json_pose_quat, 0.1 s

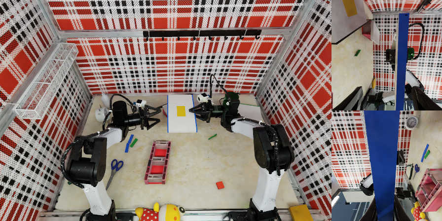R 417 -63 233, -1 100 -1, -2 -1 -100, 16. L 413 98 211, 25 -96 -9, 2 -9 100, 70. Camera -112 57 890, 63 0 -77, -1 -100 -1
{"right": {"position": [0.417, -0.063, 0.233], "rotation": [0.705, -0.709, 0.006, 0.010], "gripper": 0.016}, "left": {"position": [0.413, 0.098, 0.211], "rotation": [0.669, 0.733, 0.094, 0.086], "gripper": 0.070}}

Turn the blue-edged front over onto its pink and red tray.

{"right": {"rotation": [0.705, -0.709, 0.005, 0.010], "gripper": 0.000}, "left": {"position": [0.415, 0.060, 0.234], "rotation": [0.705, 0.708, 0.035, 0.024], "gripper": 0.069}}
